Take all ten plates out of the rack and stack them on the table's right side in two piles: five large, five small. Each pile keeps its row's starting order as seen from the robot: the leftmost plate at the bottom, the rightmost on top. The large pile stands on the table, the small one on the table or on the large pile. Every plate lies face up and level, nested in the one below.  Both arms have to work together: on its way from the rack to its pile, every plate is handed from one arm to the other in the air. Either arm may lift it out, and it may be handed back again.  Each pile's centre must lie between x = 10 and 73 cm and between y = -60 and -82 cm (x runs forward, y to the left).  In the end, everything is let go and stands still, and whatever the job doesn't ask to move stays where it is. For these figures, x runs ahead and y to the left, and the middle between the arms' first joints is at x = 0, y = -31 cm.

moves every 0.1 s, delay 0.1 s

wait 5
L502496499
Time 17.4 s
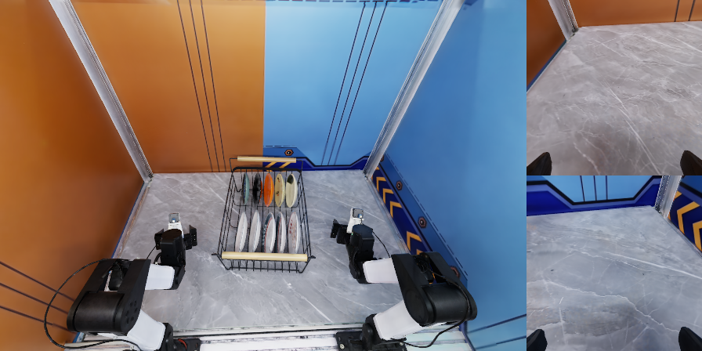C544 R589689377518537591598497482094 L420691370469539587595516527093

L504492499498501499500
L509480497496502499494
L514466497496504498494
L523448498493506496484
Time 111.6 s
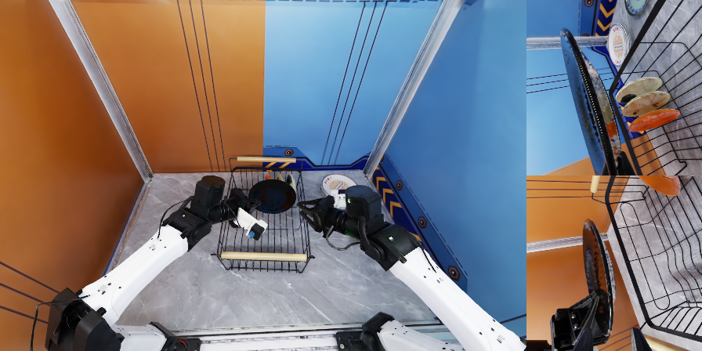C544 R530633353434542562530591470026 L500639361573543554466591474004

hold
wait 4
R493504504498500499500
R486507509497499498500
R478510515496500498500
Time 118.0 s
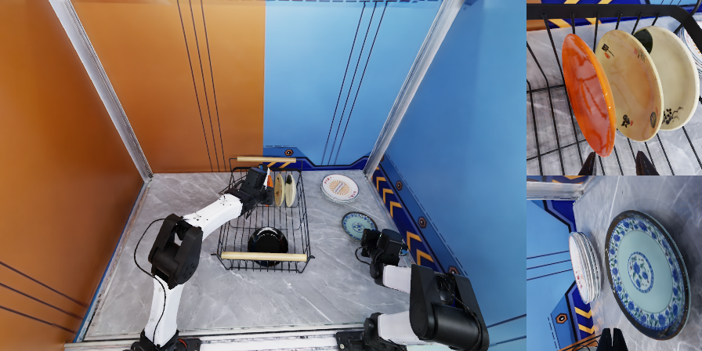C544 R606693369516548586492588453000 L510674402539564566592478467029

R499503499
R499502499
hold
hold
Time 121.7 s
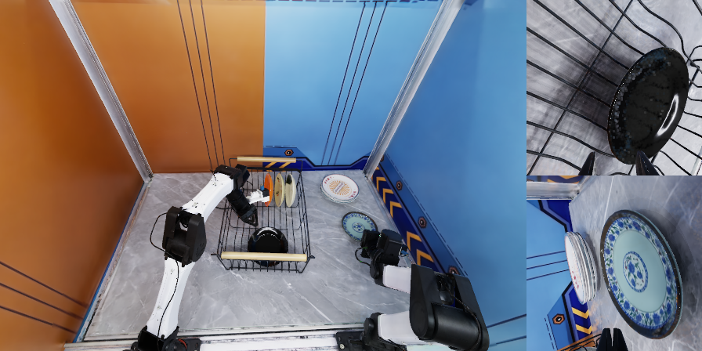C544 R605694368515549586491587451009 L496686373545587479546457423029

R499480497500499500520 L510516498499507492500
R499470496501498500500 L513523497498509490500
R499460496500497500500 L514524498499507491500
R499455497499497500500 L514521498500505493500
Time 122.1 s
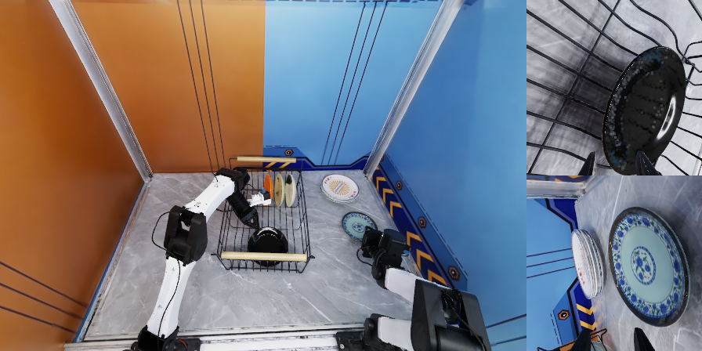C544 R605686367515547587492588454029 L498692371550582473538451421029

R498455496498496500500 L514515498502503495500
R497459493496495501500 L515511499503502496500
R497463491494495501500 L512509500503501497500
R496463490494495501500 L512505500503501498500
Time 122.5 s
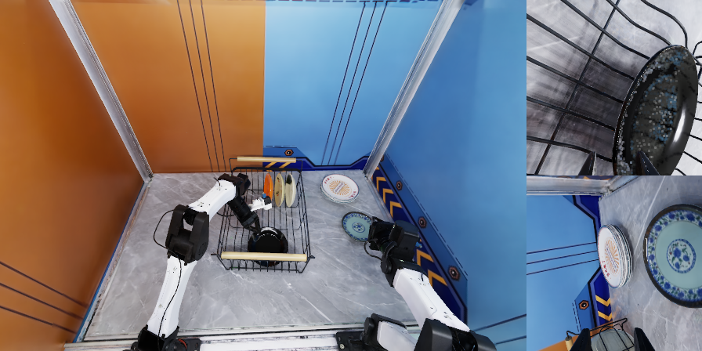C544 R605670366513545589493589456029 L499697370552581472536450421029

R494460490495495501500 L511500500502501498494
R494459490496495500500 L509497500502501498494
R495458490496495500500 L507497500501500499487
R495457490496495500500 L507497500501500499490
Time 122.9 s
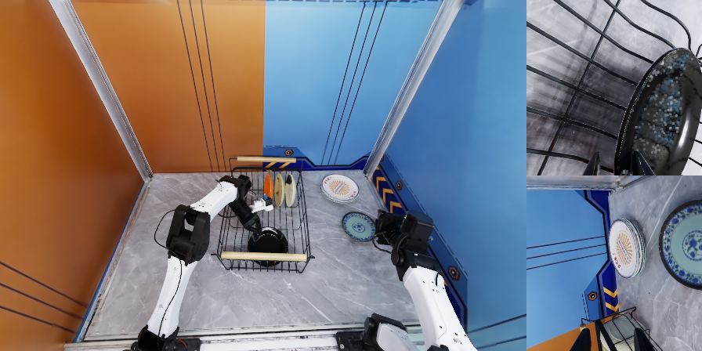C544 R604656364509546588494589455029 L500697370552581473535450421020

R493459490497494500500 L506496500501500499489
R490460489497494500500 L506496500501500499494
R486464489497492500500 L504491500501500499495
R483466489498492500500 L502487500
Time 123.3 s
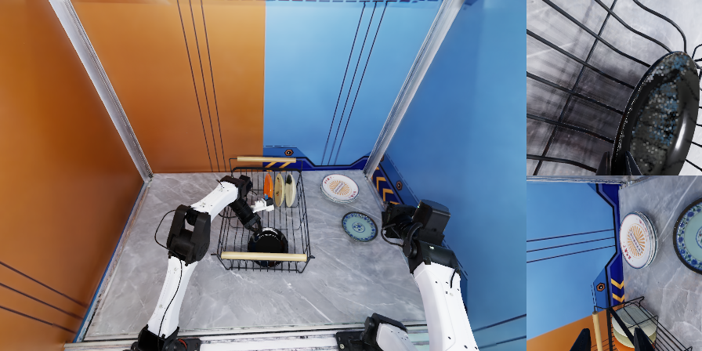C544 R603643362505547588496588453029 L501697370553580472535449421010

R479470490499490500500 L501481498
R476473491499490500500 L500476497503501501500
R471475492499488500500 L500470496504501501491
R467476493500487499500 L500464493504501501491
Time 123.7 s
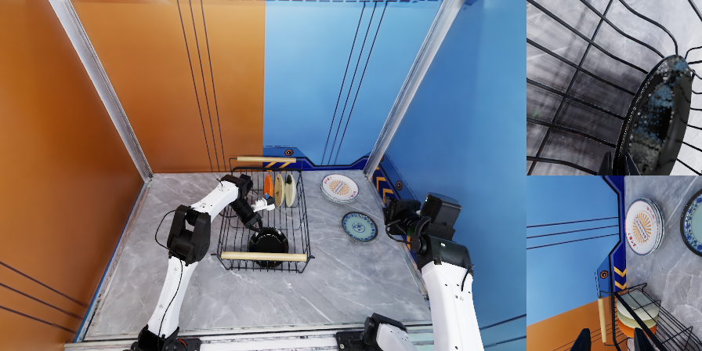C544 R597635360498547588499588453029 L502694369554579471535448422008

R464480493500486499500 L501463492505501501493
R462483493501486499500 L500466492505501502494
R460486493501485500500 L499462501503496500495
R458488493502484500500 L498456510502490498500
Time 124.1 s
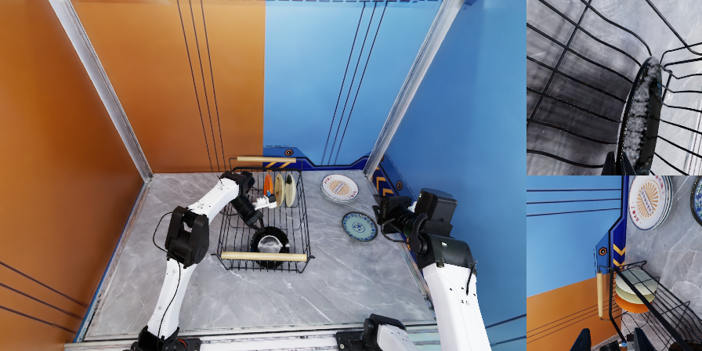C544 R586632359485548587505588452029 L504687366554579470534447423004

R455490494503484500500 L497444516500484495497
R453491495503483500500 L497435517498480492497
R453493495503484500500 L495420514494473488497
R456496497503485500500 L495407512492468485497
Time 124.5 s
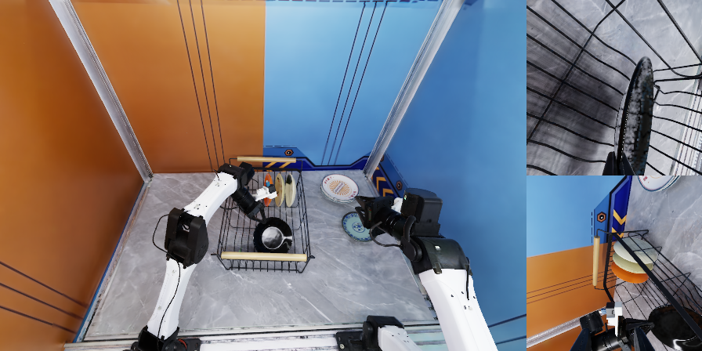C544 R570631356468547582515588455029 L505675371560577478544445429003

R457498498503486500500 L496402506492465483497
R458498500503487501500 L498402504493463481497
R458498502503487501500 L498420500493463480497
R459498503503488501500 L496438500492462480497
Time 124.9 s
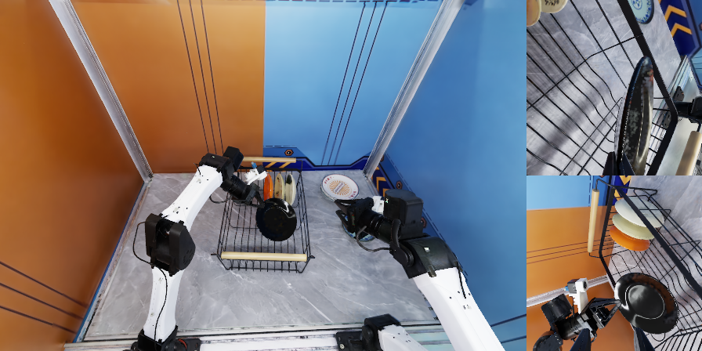C544 R554631353452545575522589460029 L503652371574568495558433453003

R461498504504489501500 L495457503492462480497
R463499504503489501500 L494465507495461479497
R468497504503491501500 L494466509498460479497
R471495504504492501500 L493464511500459480497
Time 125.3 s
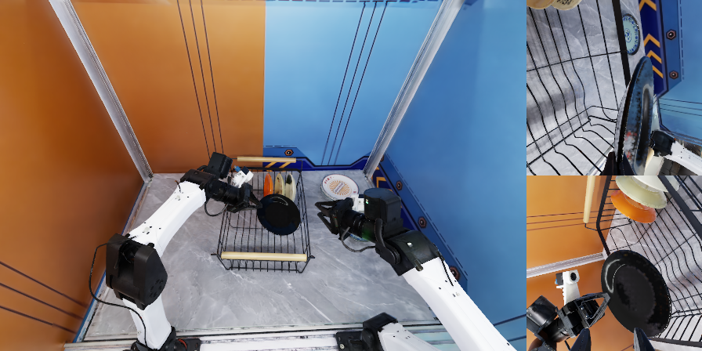C544 R541634352442546567528589463029 L500650364580559513561421489003

R475493503505493502500 L493459514503460481497
R477492504505494502500 L494459513504461481497
R482493504504495502500 L494461514505466483497
R484494504503496501500 L493464514506470485497
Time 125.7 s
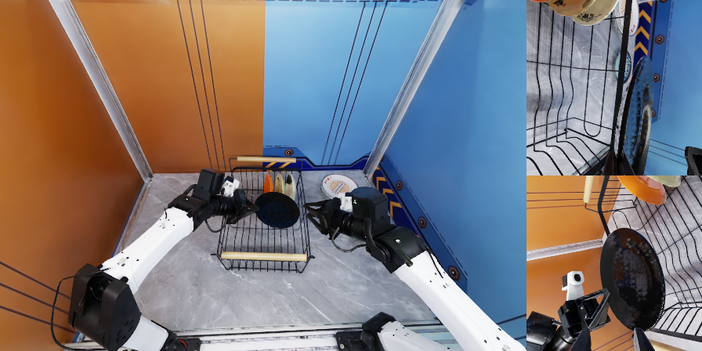C544 R534634352436545563531589467029 L498647361577553536552415514003

R488494503503497501500 L493465517507476488497
R491493503503498501500 L493468516508481490497
R494491503503499501500 L494469515510486492497
R496491504503499501500 L495470513511490494497
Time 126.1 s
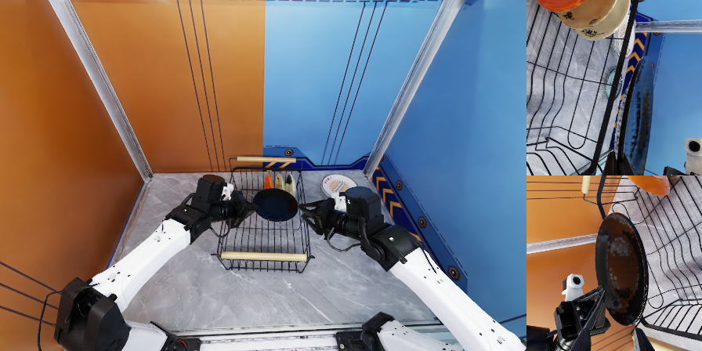C544 R531635352435545561532589467029 L497646362572551547544414525003

R497491503503500501500 L496470511512493495497
R498490503504500501500 L497470510512494495497
R498489503504500501500 L497470510512495495497
R498489503504500502500 L498472509512496495497
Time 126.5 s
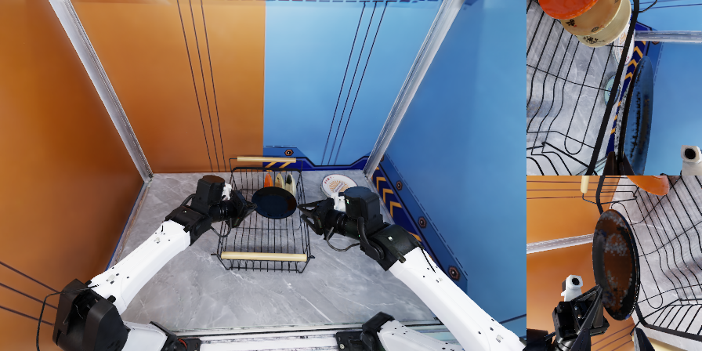C544 R531635352435545561532589467029 L496644363571549551542413525003

R498490503503500501500 L499479507509498496497
R498492502503500501500 L500487506506499497497
R499493501 L501495504503500499497
R500494501 L500499502
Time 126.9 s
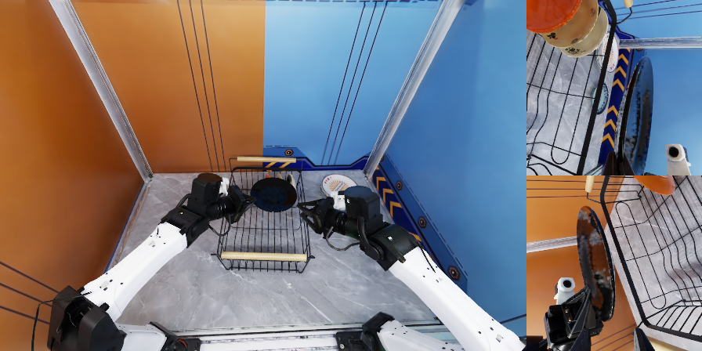C544 R530634352434544561531590469029 L496639365571542556539410519003

R500496501
R500497501 L500502501
R501500500 L500502500
L500502500
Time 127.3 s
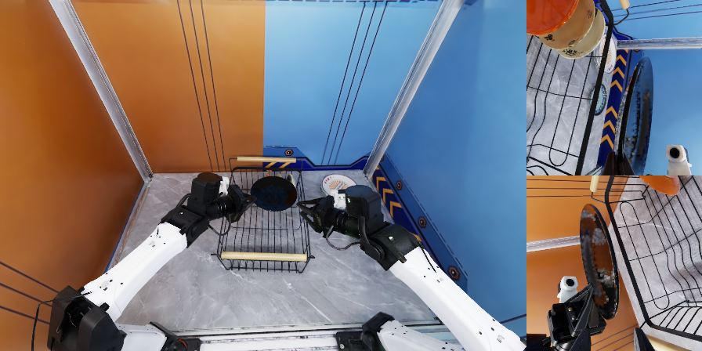C544 R530632353434542562530591470029 L496638365571542556538410518003

L500502500
L500502500
L501502500
L501502500
L501502500
L500502500
L500502500
L500502500
L501502500
L501502500
L501502500
R496504505
R492507510
R487512517
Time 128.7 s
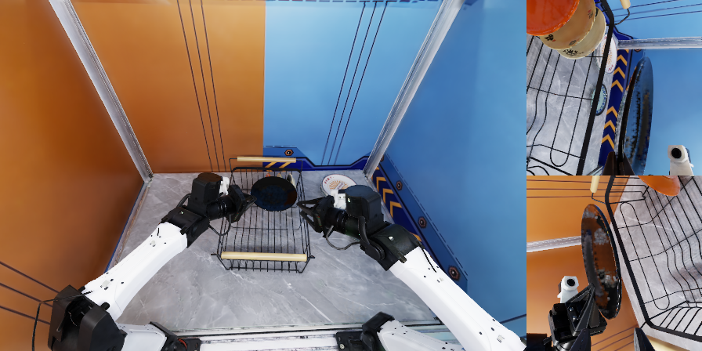C544 R530633353434542562530591471029 L497639365571542556539410518003

R482516521
R480516523500500501500
R481515522
R485511518
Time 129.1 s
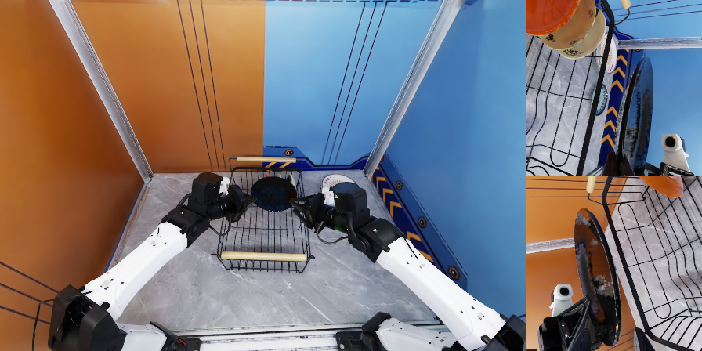C544 R524637360434543561532590471029 L497639365571542556539410518003

R489509513
R493506508499501503490
R496505504499500502490
R497505502498500502494
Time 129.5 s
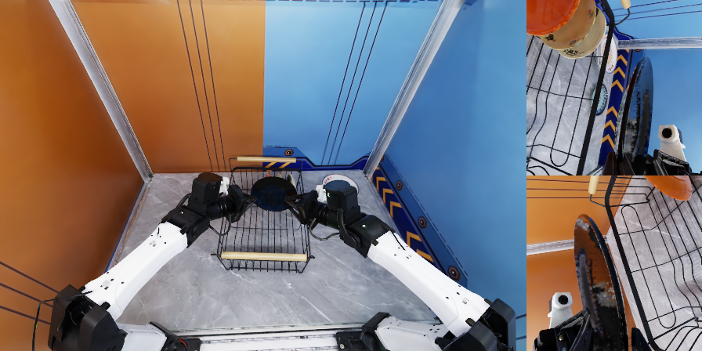C544 R522638363434542562531591472020 L497639365571542556539410518003

R497507501
R497507501
R497507501
R497506501498500501489
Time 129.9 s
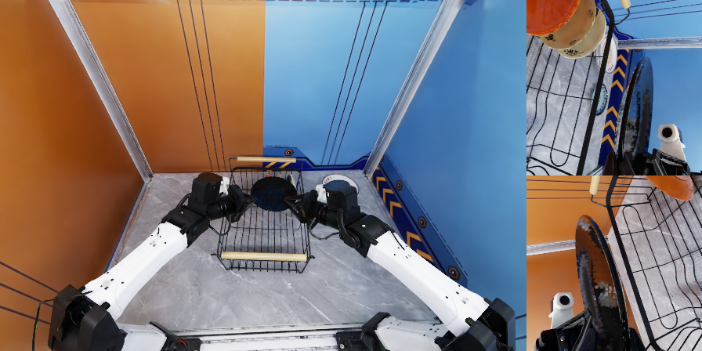C544 R522638363434541562530591472020 L497639365571542556539410518003

R498505500498500501489
R499503499499500500495
hold
hold
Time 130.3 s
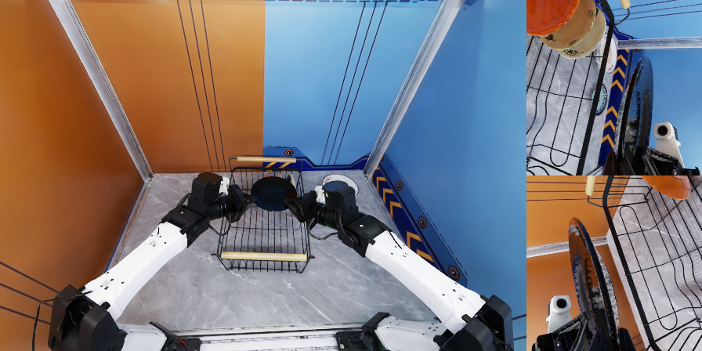C544 R522640363434542562530591470009 L496639365571542556539410518003

hold
R500499499500500500491
R500499500500500500491
R500498500
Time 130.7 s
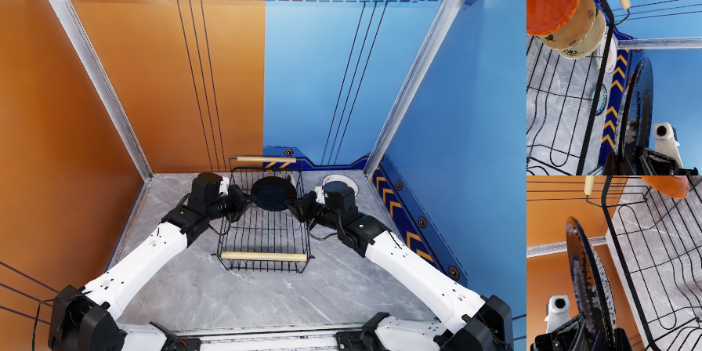C544 R522640363434543562530590470004 L496639365571542556539410518003

R500498500
R500498500
hold
R500498500
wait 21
L499500499500500500527
L499500499500500500527
L494497496500500500519
L490494492
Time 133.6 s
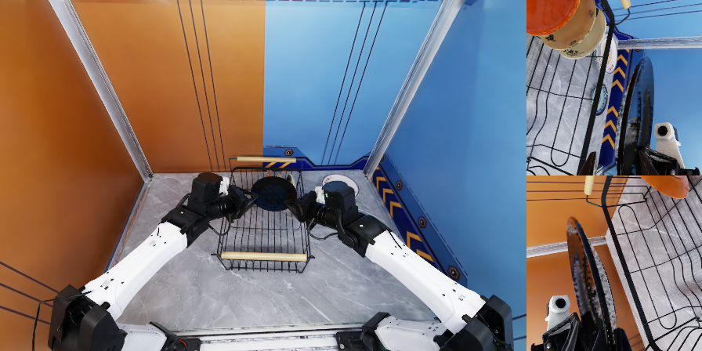C544 R522640363434543562530590469004 L496639365571542556539410518029

R509502501500504500496 L482490486
R518505501500508500496 L475486482502500501500
R542513502499519500496 L480497494506502508500
R564523502497529499496 L491514506508504515500
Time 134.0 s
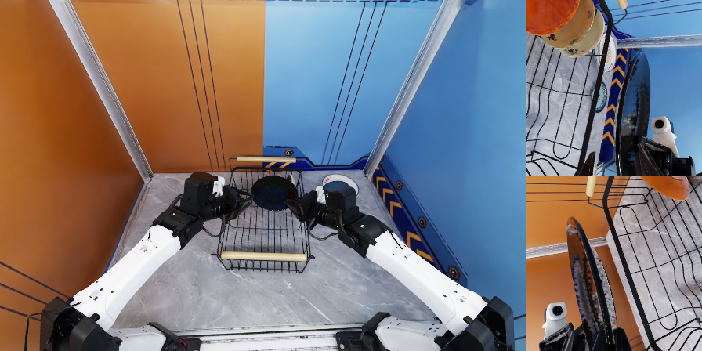C544 R524639362436542565529591470004 L491634362571541557540410514029

R584533505496538499496 L507537527512507526500
R591536507495543499496 L517548544516508533500
R594540506494544499496 L522552555521509537500
R594541506494545499496 L524551556524510539500
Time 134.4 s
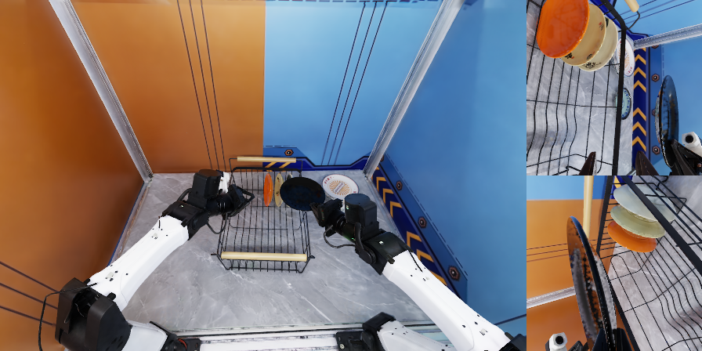C544 R550646364465544583516590460004 L496648372564554555564423501029

R590545504494542500496 L522545557526510538500
R586547503495539500496 L521540559528510537500
R578551502497532500496 L521538561527508533500
R571551503500526500496 L522538561525507529500
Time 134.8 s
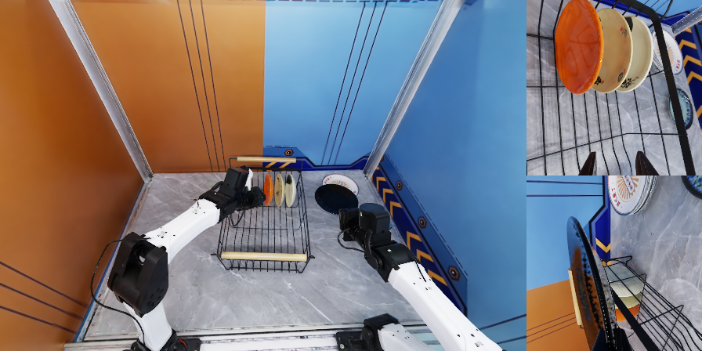C544 R577660366500550587500587450004 L504665389550565558586453478029

R561555504501518500496 L517530550519504522500
R553559505502512500496 L512520540515502516500
R541556506504505500496 L505505525511500509500
R532550507506500500496 L502494516509499504500
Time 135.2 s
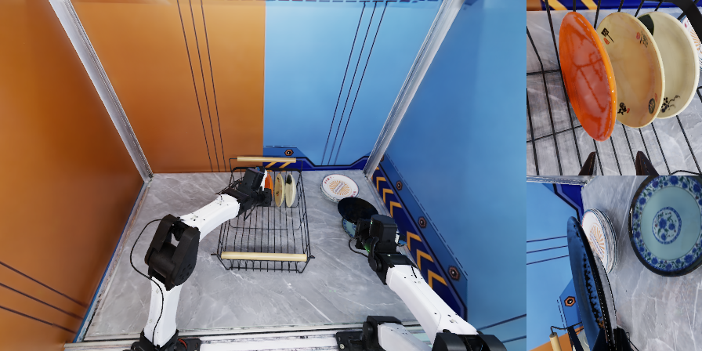C544 R597680366517555582490584446004 L509676401541567562591474467029

R523536508508497499496 L500492510507498502500
R518525509509496499496 L500495507505498501500
R511512508509496498496 L500495506504497500500
R507506506508496498496 L501496506504497500500
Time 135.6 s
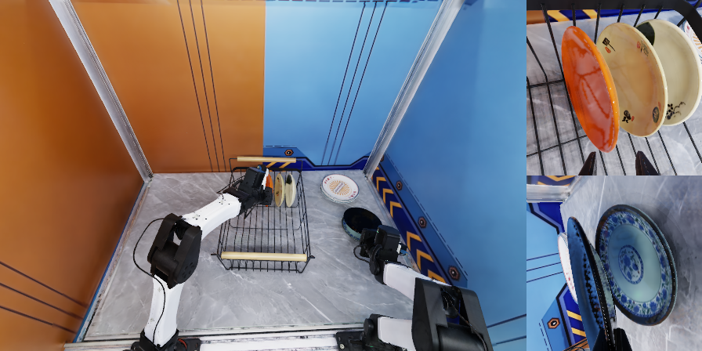C544 R605693368517554582489584447004 L509675402540565564591477466029

R502502502507497498496 L501496505503498500500
R500503498504498499496 L501498503
R499505495 L500500502
R499507494 L500502501
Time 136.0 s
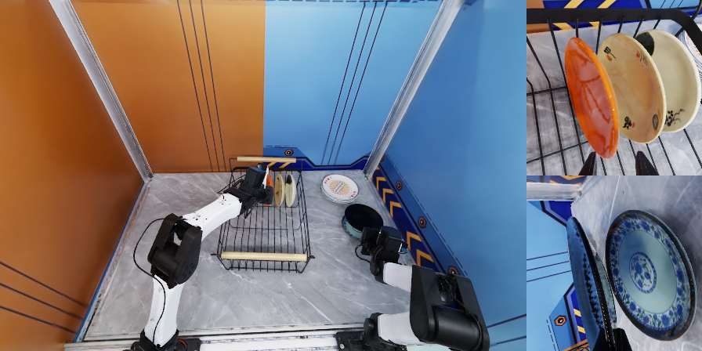C544 R606692370516549586491587452004 L509673403539563567592478467029

R499508494 L500502500
R499508493 L500503500
R500508494 L500503500
R500506496
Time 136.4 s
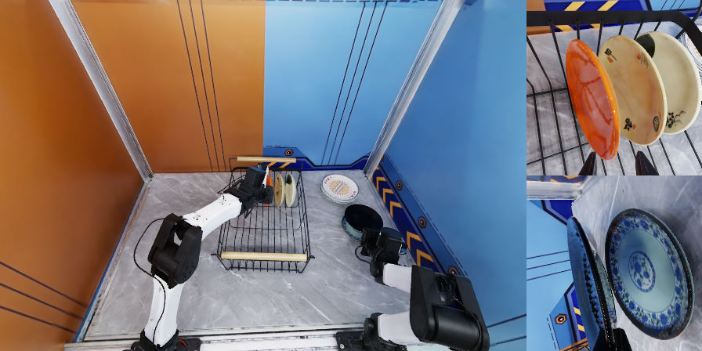C544 R605693369515549586491587451004 L509674403539563567592478467029

R500502499
hold
hold
hold
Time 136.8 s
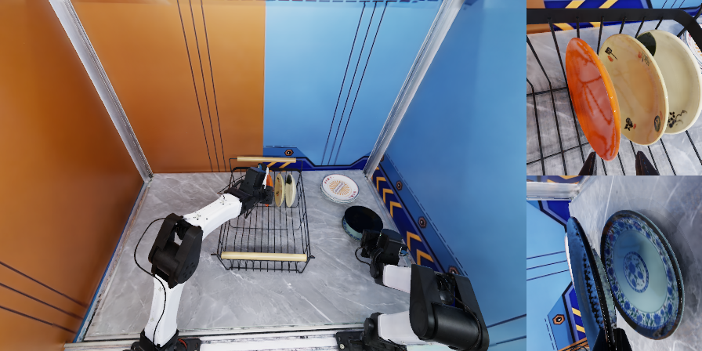C544 R605694369515549586491587451004 L509674403539564567592478467029

hold
R501504503 L503506504500501497500
R503509507 L506512508500502494500
R505515512501500500496 L510517515500502494500
R507516516 L515521517499502495500
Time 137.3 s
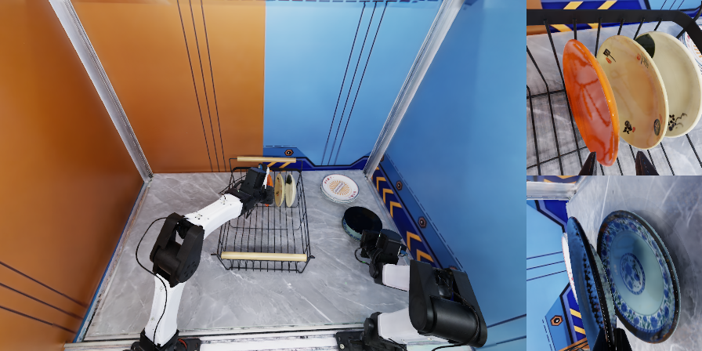C544 R606698369515552584491586449004 L511677405541562567591477466029

R507510516504500499496 L512516517500501496500
R506502516506500498496 L509508514500501496500
R505497515508500497496 L505500508501501496500
R504500512506500498496 L503495506501500496500
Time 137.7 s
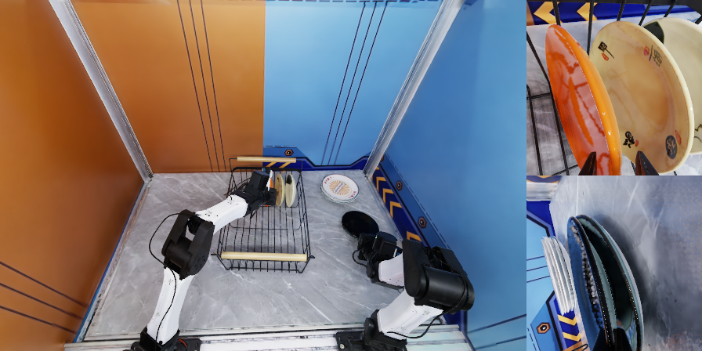C544 R606705371515552584490585449004 L514683409542563565590475465029

R504500510505500498496 L500495503501500497492
R503500507503500499496 L499496502500500498492
R502500506502500499507 L498496502500500498479
R502499505 L497496501500500497483
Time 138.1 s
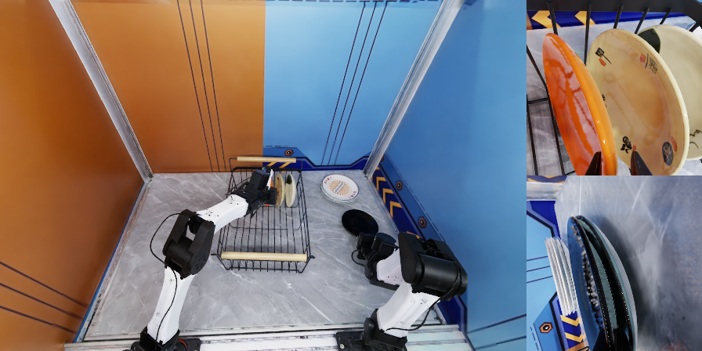C544 R607706372515549586491587452004 L514682409543562566590475465012

R502499504501500500514 L497496501500500496494
R502499504501500500509 L498496499500501495500
R502500503501500500505 L498492495500501495500
R501504502 L498487492500501495500
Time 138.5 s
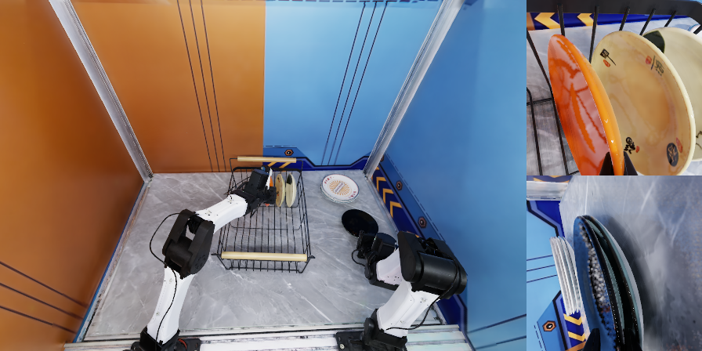C544 R607705373515547587492588453014 L514682410543561566590474465007

R500501497 L497472483500501495500
R499500492 L498458476500501494500
R496496482 L496441468501503496500
R494492472 L493427467504504497500
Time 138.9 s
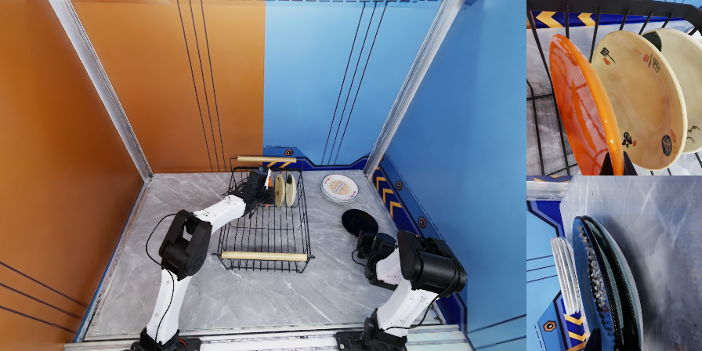C544 R607705372515547587492588454014 L512678407544561566590472466006

R484479472498497500500 L488417466510510503494
R477470477497494500500 L483416464514515508494
R464458485494489500500 L482434463518522516494
R453458487490486501500 L482452463522526522494
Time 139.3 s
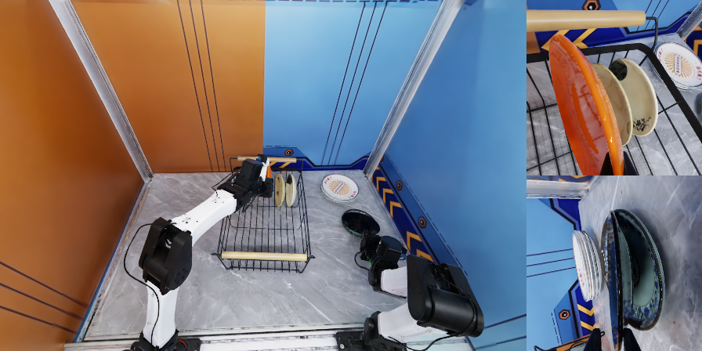C544 R603688367513539591496592462014 L510654399549555568587479454006

R448461488485484502506 L486472463525530526494
R450465487482485502506 L487486464526532529494
R452470484479485502506 L488488465528533530494
R453471483479485501500 L488484466531534529494
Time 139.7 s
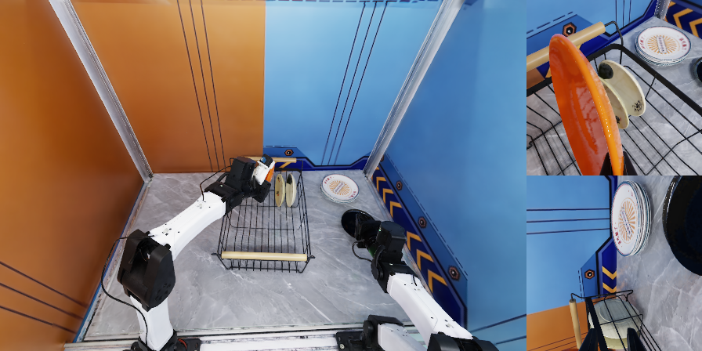C544 R586664368496538592504593462020 L507650389554555564570512430006

R454467484481485500500 L487479465533534528494
R454462484483485499500 L487476465534535527494
R454458485485485498506 L487476465534535527494
R455457486486486497506 L488480465533535527494
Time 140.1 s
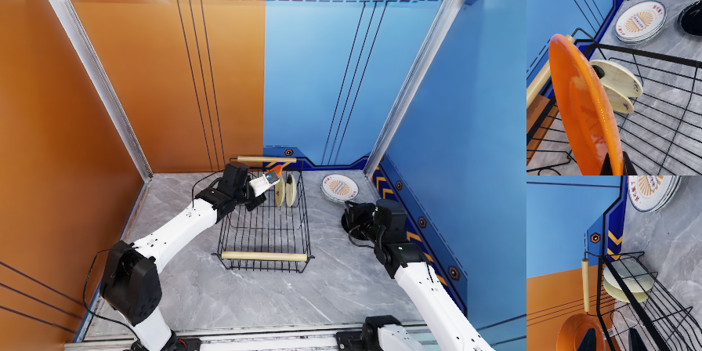C544 R570644367480544588512590458024 L505646380559554560537548421006

R455463484486485497506 L488484464532535527494
R455467483486484496500 L488487463531535528494
R450484476486480495500 L488488463530535528494
R443497471486475495500 L487489463530534527494
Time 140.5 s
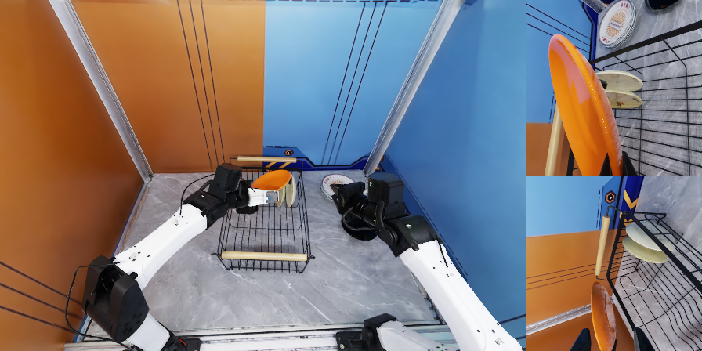C544 R553626366465548581522588458029 L503642372563555556495574433006

R440516465486472494500 L488491466526530524494
R440523465487471495500 L489494469522527521494
R455522470490476496500 L492496475516521515494
R468515476493482497500 L494498479511516511494
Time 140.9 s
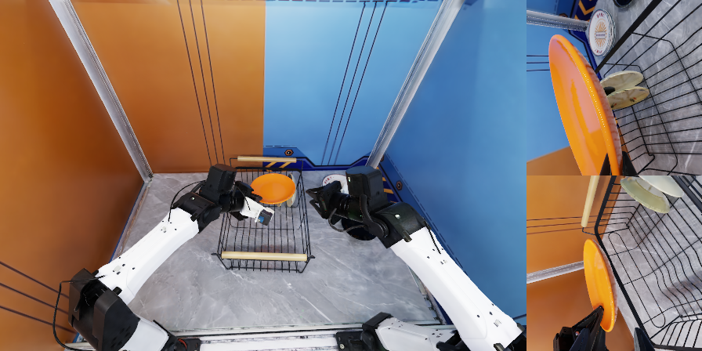C544 R534629358446557562538582458029 L501640365564557552462582456006

R485507484496490498500 L496497483507511506494
R493504488497494498500 L497496485504507502494
R498503490497497498500 L497494487502505500494
R499503491497498498500 L498494487501504499494
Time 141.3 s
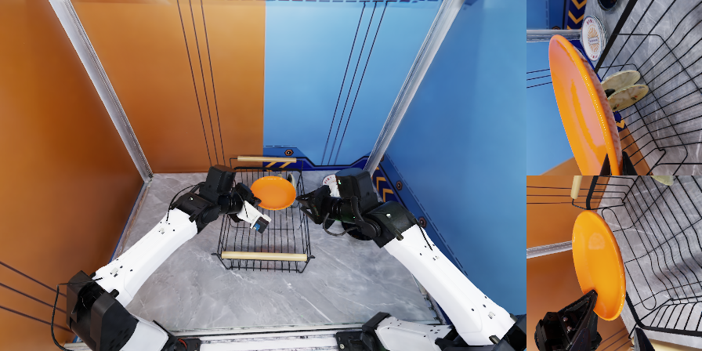C544 R530630356442557558541582460029 L500641364563559551454581463006

R499503491497498499500 L498495487500504499494
R500503492497498499500 L498495488500503498494
R500503493497499499500 L498495489500503498494
R500501495 L499498493
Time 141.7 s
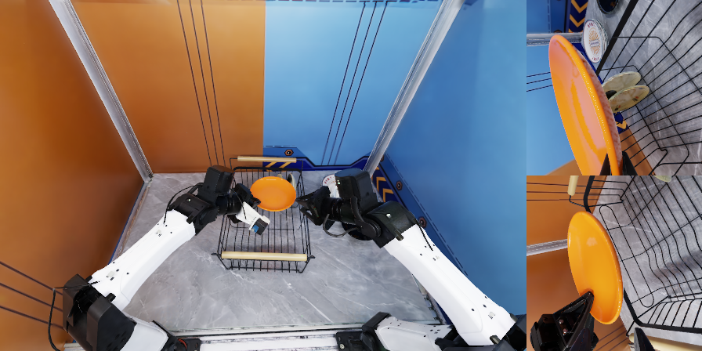C544 R530631354442559556543581459029 L500639361565558550454582465006

R500500497 L500501498
L500504500
L499504501
L499503502
